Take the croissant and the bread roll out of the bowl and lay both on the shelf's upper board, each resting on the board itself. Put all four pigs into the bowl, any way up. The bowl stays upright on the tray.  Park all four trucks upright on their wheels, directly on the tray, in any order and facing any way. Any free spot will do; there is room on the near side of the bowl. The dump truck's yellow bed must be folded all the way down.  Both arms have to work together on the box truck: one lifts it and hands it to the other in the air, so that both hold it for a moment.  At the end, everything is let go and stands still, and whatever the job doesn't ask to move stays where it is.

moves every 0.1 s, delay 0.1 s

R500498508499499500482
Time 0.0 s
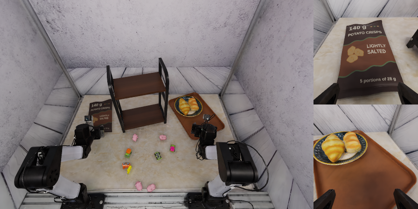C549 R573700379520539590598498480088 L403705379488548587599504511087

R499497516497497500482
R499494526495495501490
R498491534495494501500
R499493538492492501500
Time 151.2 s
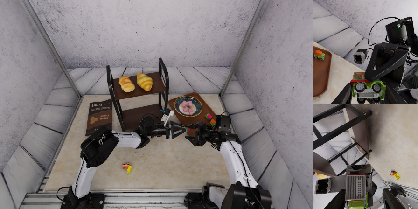C549 R540674351425546548506576435053 L537672354600493502497439421046

R497500511503503498500
R499499510503503498500
R500500511502504498500
R499501511502504499500
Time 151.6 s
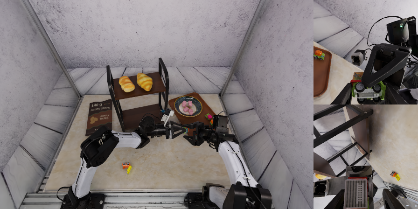C549 R538675352425546548506576436053 L537672354600493502497439421046

R499501510502504499500
R501500509502504499500
R503498509502504498500
R504497508502503498500
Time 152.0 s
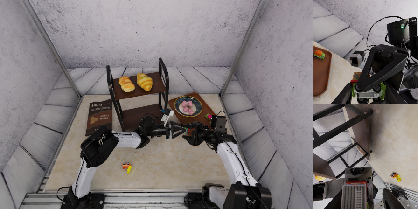C549 R537676353426546548505576436054 L537672354600494502497439421046

R503497507502503498500
R503497506502502499500
R502496505
R501497503
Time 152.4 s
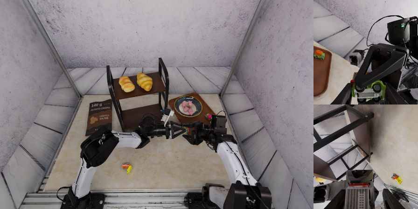C549 R537676354427546550505577436054 L537672354600494502497439421046

R501497502
R500498501
R500498501
R500498501
R500498501
R500497501
R500497500
R500498500
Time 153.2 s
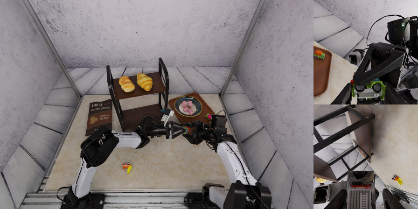C549 R537676355427546551505577437054 L537672354600494502497439421046

hold
hold
hold
R499499500500500500465
R499498501500500500465
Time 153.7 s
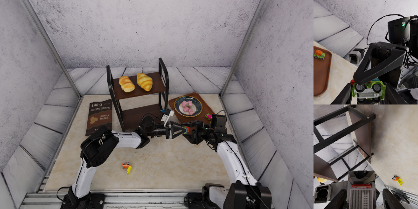C549 R537675355427546551505577437046 L537672354600494502497439421046

R499498501500500500480
R499499500499500500490
R499499500499500500490
R499499500499500500490
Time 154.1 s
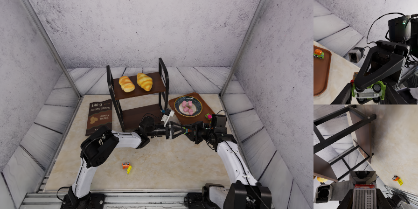C549 R537675355428546551505578437030 L537672353600494501497438421046

hold
hold
hold
hold
